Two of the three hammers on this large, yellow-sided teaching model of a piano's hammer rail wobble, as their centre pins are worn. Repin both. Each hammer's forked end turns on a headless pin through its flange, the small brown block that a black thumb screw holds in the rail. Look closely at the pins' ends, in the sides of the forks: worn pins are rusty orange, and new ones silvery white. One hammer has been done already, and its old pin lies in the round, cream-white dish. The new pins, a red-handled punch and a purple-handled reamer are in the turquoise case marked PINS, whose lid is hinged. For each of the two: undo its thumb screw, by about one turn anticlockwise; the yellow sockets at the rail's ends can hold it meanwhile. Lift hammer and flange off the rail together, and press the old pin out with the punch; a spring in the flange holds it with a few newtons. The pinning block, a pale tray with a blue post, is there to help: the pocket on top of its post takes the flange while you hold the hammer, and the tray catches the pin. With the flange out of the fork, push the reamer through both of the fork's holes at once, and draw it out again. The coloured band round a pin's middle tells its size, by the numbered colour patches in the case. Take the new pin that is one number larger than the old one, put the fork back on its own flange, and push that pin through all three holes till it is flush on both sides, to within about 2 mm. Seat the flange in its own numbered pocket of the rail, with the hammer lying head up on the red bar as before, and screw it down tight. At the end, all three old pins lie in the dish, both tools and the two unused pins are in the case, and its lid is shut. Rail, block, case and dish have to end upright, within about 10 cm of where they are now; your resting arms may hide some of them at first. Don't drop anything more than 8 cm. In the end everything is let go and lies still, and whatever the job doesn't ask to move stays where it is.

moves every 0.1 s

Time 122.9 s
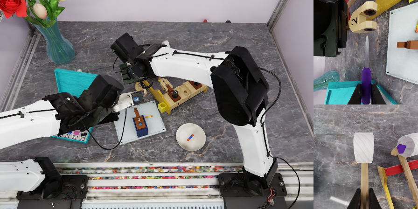C559 R479657377479582553595503532009 L464649344510573568524564427013

L499504496492503499490
L500503497493503499490
L503501497496503500490
L506502497498503500490
L506505496499503501490
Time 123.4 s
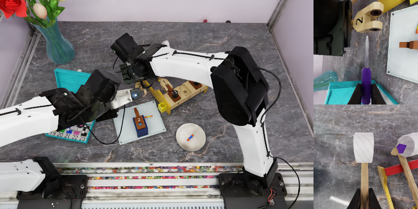C559 R479657377480583553595503532009 L464648345512574566526562426013

L506506496499503502490
L506506497499503502490
L506506497499503501490
L505504497
L505503497
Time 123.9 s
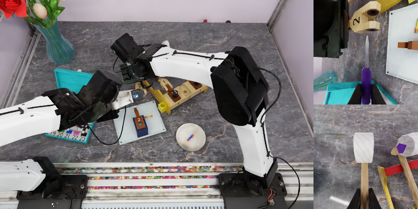C559 R479657377480583553595503532009 L464649345511575565525562425013

L505504497
L505504497
L504504497
L502504497
L500504498
